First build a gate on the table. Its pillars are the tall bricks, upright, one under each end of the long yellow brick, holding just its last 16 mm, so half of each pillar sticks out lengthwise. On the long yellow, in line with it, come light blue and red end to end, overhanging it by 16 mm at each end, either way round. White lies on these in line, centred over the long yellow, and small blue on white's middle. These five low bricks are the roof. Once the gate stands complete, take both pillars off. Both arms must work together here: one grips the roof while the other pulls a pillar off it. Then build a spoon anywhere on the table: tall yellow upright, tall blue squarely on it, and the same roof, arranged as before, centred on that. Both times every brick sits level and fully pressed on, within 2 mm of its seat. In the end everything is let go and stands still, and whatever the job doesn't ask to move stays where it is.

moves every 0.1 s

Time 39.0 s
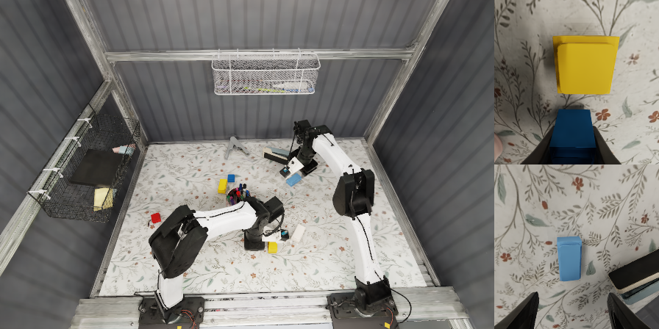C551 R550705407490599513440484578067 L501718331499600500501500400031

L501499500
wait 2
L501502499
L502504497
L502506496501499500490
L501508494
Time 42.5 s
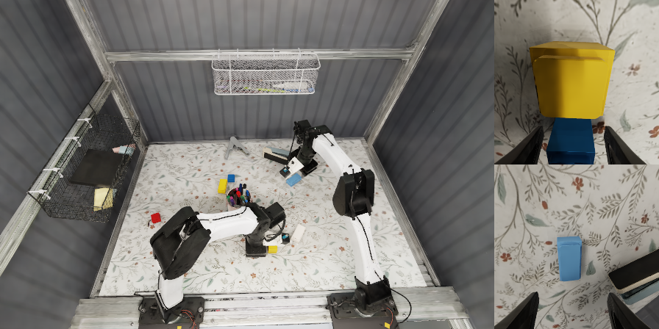C551 R550705407490599513440484578067 L502722329500600502503502400059

hold
L501498501
L500498501
L500498501
L501498501
L500483501
L500469501
L489462496499496498500
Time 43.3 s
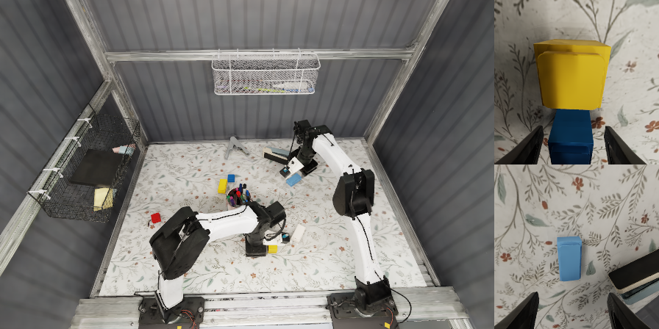C551 R550705407490599513440484578067 L502719329500600502504502400059

L477460491499493496500
L471469486497492497500
L462483484496489497500
L459496483496488498500
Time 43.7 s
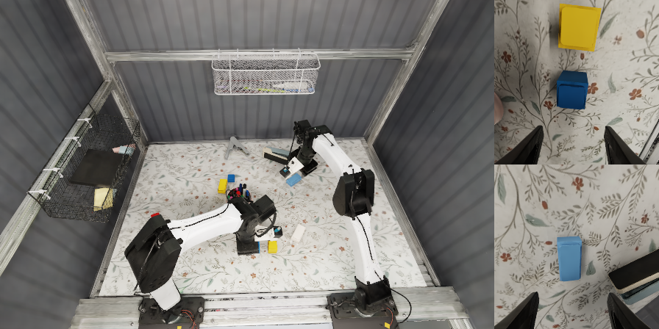C551 R550705407490599513440484578067 L493709327504600503513503401060

L454500482497487497500
L471498489498490496500
L474496496500490495500
L471498499500489495500
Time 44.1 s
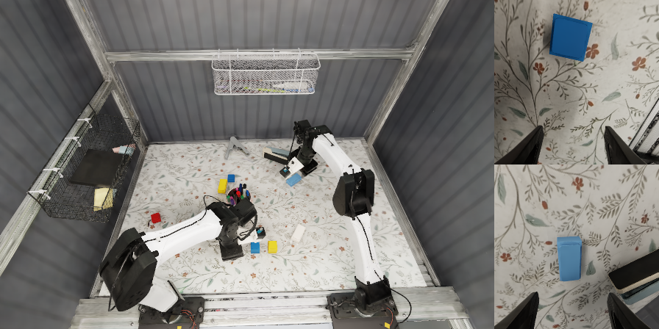C551 R550705407490599513440484578067 L481709324505600503525501403060

L461500499500487495500
L472498499500491495500
L474498504500492495500
L472499508500492496500
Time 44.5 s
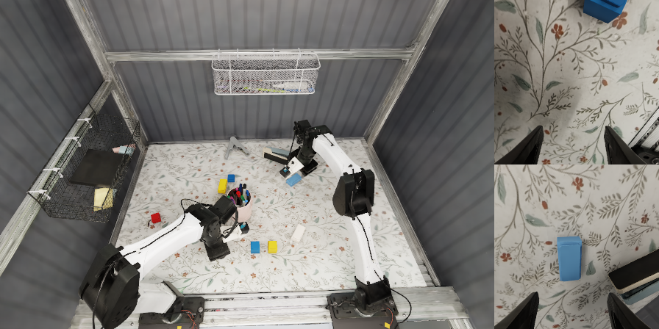C551 R550705407490599513440484578067 L469709325508600505539501408060

L463501511500489496500
L475499508500494496500
L478499511500495496500
L478500516500495496500
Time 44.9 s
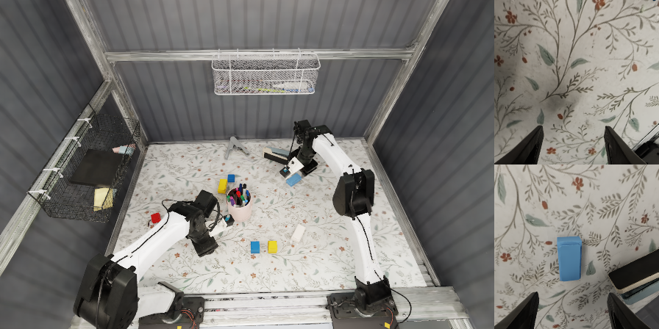C551 R550705407490599513440484578067 L459709329509599506551501414060

L471500522501491496500
L480500518501495496500
L485499523502496496500
L485498531502495496500
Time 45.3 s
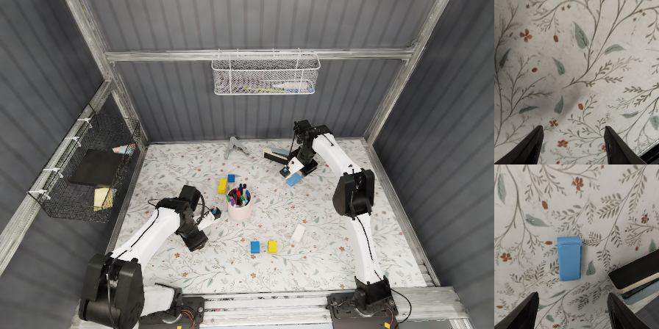C551 R550705407490599513440484578067 L450710334509599506561499421060

L481497539503491496500
L486496532504494496500
L490496533504494496500
L491496537504493496500
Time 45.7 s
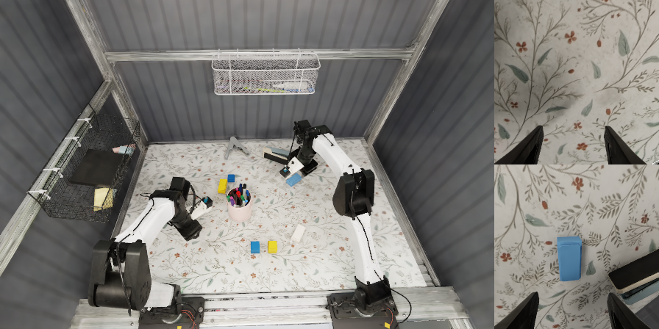C551 R550705407490599513440484578067 L444710343510599509569499428060

L488497545503490497500
L492497536503492497500
L496497537503490497500
L498497539503488497500
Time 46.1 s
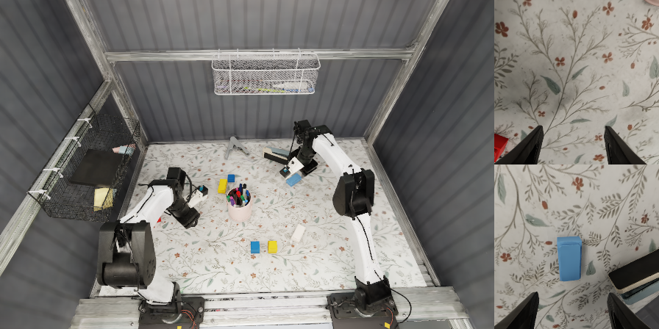C551 R550705407490599513440484578067 L440710354510599511576500435060

L497498548502485497500
L498499537502489498500
L502499536502488498500
L507499537501486498500
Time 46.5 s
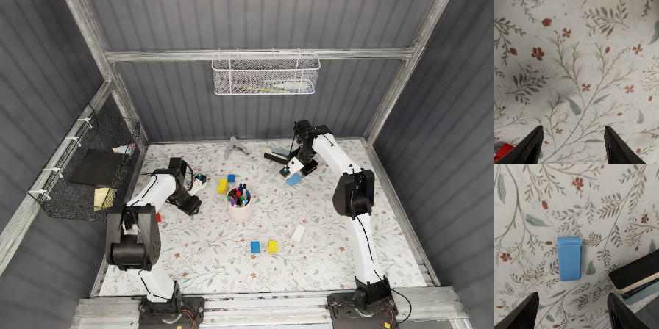C551 R550705407490599513440484578067 L440710366509599514584500445060

L510499545501484499500
L508500533501487499500
L515501527500487500500
L520500528499486500500
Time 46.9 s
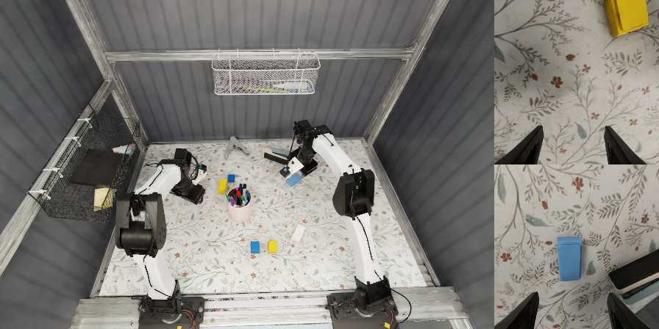C551 R550705407490599513440484578067 L443710377508598516590499457060

L526500537499485500500
L520501527499488500500
L521503520498487501500
L525502518498486501500
